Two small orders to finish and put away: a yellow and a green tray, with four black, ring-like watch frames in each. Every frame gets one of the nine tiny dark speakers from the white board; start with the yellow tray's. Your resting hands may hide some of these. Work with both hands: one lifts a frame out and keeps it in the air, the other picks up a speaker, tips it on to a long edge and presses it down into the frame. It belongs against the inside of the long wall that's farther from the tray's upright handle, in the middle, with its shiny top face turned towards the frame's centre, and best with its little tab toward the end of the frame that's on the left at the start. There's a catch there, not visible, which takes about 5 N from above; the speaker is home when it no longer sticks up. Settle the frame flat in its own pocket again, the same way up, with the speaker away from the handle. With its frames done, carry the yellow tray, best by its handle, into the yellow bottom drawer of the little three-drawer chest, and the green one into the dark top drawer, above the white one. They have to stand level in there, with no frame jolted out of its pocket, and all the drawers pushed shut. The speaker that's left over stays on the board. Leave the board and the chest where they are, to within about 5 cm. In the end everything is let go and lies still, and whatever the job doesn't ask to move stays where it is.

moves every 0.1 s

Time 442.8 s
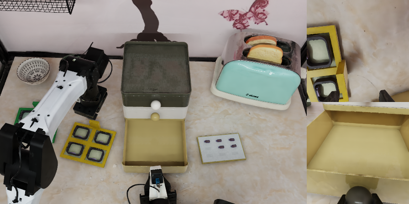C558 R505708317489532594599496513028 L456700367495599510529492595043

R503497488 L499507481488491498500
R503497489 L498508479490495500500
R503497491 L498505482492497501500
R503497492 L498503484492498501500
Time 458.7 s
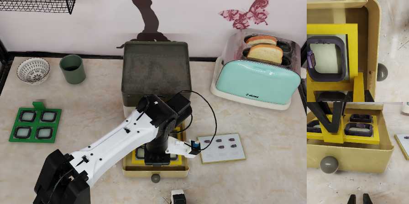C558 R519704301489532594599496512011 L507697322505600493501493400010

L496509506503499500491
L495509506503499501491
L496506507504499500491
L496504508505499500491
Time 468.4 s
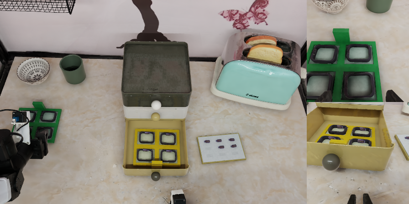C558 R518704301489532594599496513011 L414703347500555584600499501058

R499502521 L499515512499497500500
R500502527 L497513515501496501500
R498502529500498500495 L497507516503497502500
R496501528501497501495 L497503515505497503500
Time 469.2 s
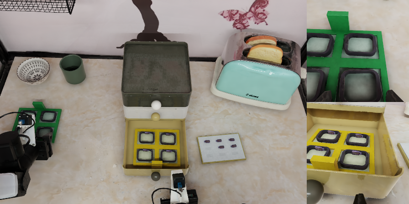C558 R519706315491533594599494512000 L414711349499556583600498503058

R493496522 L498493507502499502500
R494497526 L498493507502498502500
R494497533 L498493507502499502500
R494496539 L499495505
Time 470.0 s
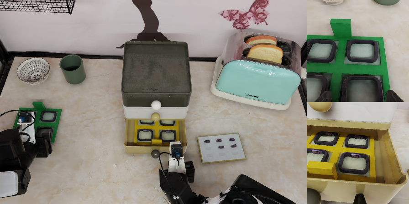C558 R518707336492533594599495510000 L414710351497555583600500504058

R493496542502496501500
R493495539501497502500
R493495529501497502500
R494497524501497501500
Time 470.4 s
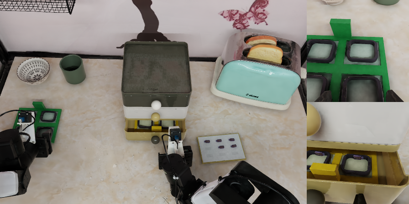C558 R517706347490532594599497511000 L414710351497555583600500504058

R496500521
R498501518
R499500516
R499500515
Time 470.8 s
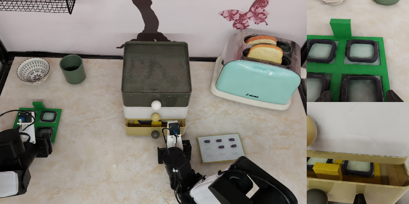C558 R516706351489532594599496513000 L414710351497555583600500504058

R500500512
R500500512
R500500512
R500500513
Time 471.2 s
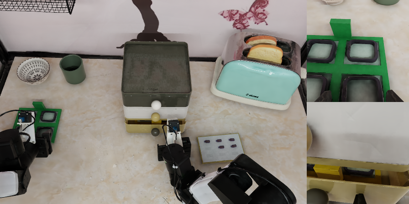C558 R516706354489532594599496513000 L414710351497555583600500504058

R500499513
R500500513
R500500512
R500500510
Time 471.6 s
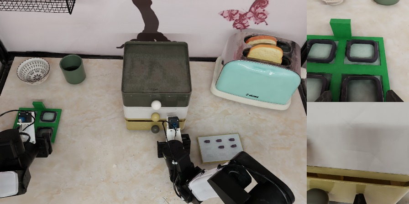C558 R516706356489532594599496513000 L414710351497555583600500504058

R501500507
R501500506
R501499506
R501499505
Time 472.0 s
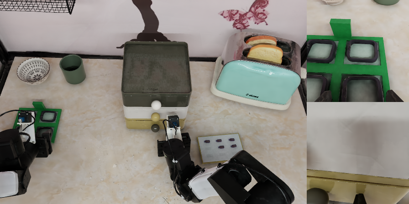C558 R516706357488533594599496514000 L414710351497555583600500504058

R501499503
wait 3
R500496494 L501503501
R501493486 L502506502
R502488473 L502508502
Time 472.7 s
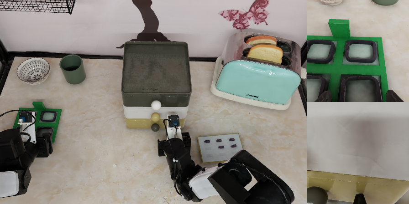C558 R517707356489533594599495514000 L414710351497555584600500504058

R503481461 L501510502
R500475463 L499512501
R508473466501502503514 L499513501
R521478468498503502506 L499513500
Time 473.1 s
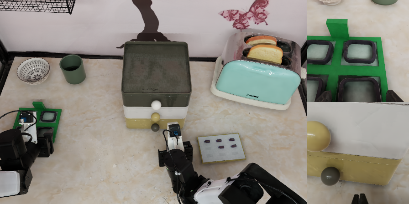C558 R517701346487533593599495515006 L415711352497554584600500503058

R537487475494504500508 L499511500
R542491484492503500500 L499510499
R542497491491503500505 L500509499
R545504493489502499509 L499509499
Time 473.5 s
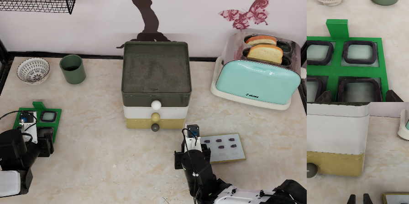C558 R530696343492538592599496511013 L415711352497554584600500503058

R542506491488500499509 L500510498
R542506491487499499505 L499510498
R541505490487498499509 L499509498
R540506489487497499508 L500505498
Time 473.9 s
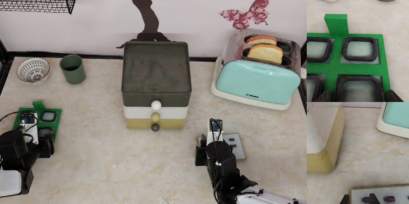C558 R545695345495547588600497507026 L415713352497555584600500503058

R535508488488496498500 L500502499
R530514488488495498505
R523517488488495498505 L500502498
R514515488491495499500 L500502498
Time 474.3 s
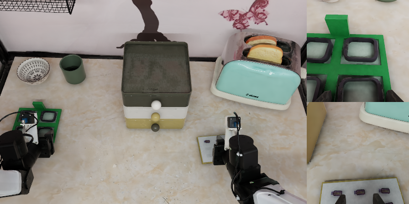C558 R557698344496555583600497506032 L414713352497554584600500504058

R505516489494495500500 L500502498
R500515491497496500500 L500502499
R500517493498497500500
R500516495
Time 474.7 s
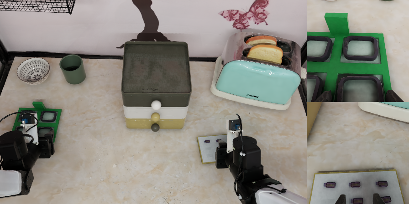C558 R559702343495559580600497509032 L414713352497555584600500504058

R500512497
R498508497
R498507498
R499508497
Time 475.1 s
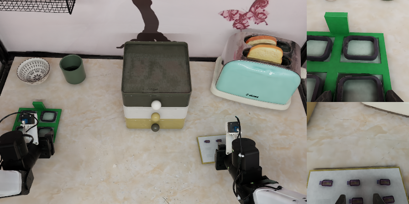C558 R559706343495560580599497509032 L414713352497555584600500504058

R499507497
R499504497
R499501497
R499500496
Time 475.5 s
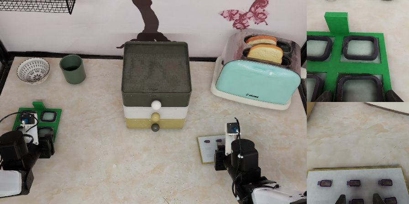C558 R559707344494559580599497510032 L414713352497555584600500504058

R499500496
R499501495
R499501496
R499499498
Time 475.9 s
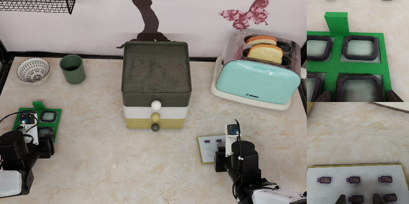C558 R559708343494559580599497510032 L414713352497555584600500504058

R498498499
R498497500
R499497500
R500497500
R500497500
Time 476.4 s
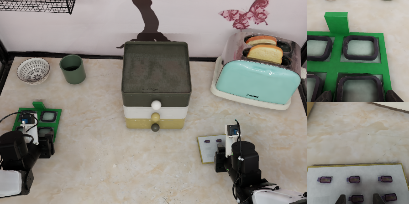C558 R559707343494559581599497510032 L414713352497555584600500504058

hold
hold
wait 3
R499504500
R498507500
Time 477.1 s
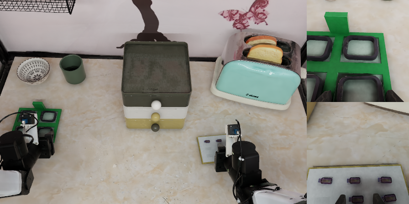C558 R559707343494558581599497510032 L414713352497555584600500504058

R498509501
R498512501
R498513501
R498511500
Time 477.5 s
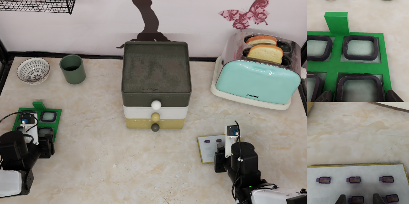C558 R559709343494559581599497510032 L414713352497555584600500504058

R497508501
R497506501
R497506500
R498506500
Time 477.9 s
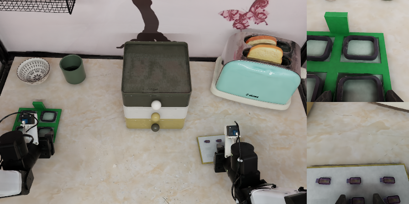C558 R559709343494558581599497510032 L414713352497555584600500504058

R498506499
R498505499
R499503500
hold
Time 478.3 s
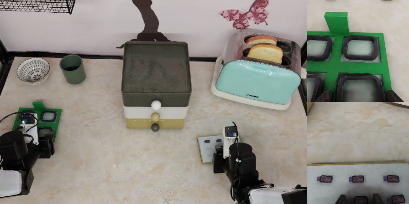C558 R558711343493559581599497511032 L414713352497555584600500504058

hold
hold
hold
R501500500500501500486 L500500500500500500493
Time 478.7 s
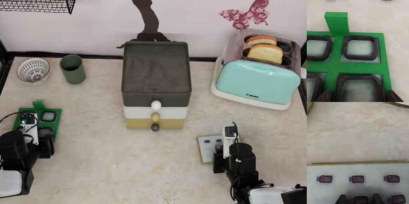C558 R558711343493559581599497511029 L414713352497555584600500504057

R501501500500501500486 L500500500500500500493
R501501500500500500483 L500500500500500500484
R501501500500500500491 L500500500500500500488
R501501500500500500494 L500500500500500500485
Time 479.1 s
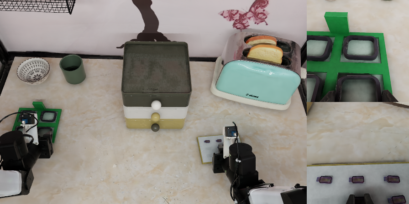C558 R558711343493558581599497510013 L414713352497555584600500504049

R501501499500500500495 L500500500500500500485
R501497499 L500496500500500500485
R501493499 L500492500
R501484497496501500490 L500483497
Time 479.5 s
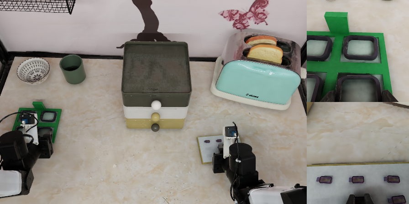C558 R558711343493559580599497510013 L414713352497555583600500504049

R501476495493503501490 L500474494
R499466494490505502490 L506464491
R497465492486506502490 L512460489502501500490
R495478486484506501490 L524473485503503499490
